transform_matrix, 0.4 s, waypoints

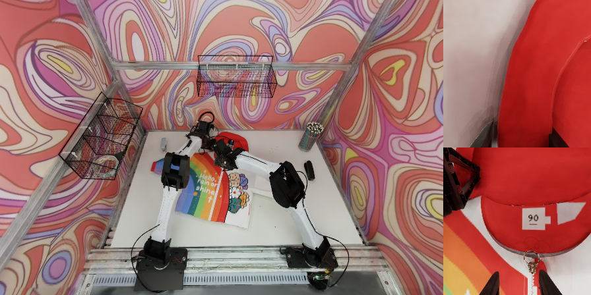R 448 52 62, 53 13 -84, -21 -94 -28, 35. L 603 119 21, 49 -27 -83, -31 -94 12, 42. Camera -126 66 878, 64 -1 -77, -1 -100 0
right matrix: 0.822 -0.211 0.529 0.448 -0.325 -0.937 0.131 0.052 0.467 -0.280 -0.839 0.062; gripper: 0.035
left matrix: 0.815 -0.315 0.486 0.603 -0.202 -0.941 -0.270 0.119 0.543 0.121 -0.831 0.021; gripper: 0.042

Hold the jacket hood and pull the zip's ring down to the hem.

right matrix: 0.820 -0.219 0.529 0.456 -0.329 -0.937 0.122 0.044 0.468 -0.273 -0.840 0.041; gripper: 0.036
left gripper: 0.035
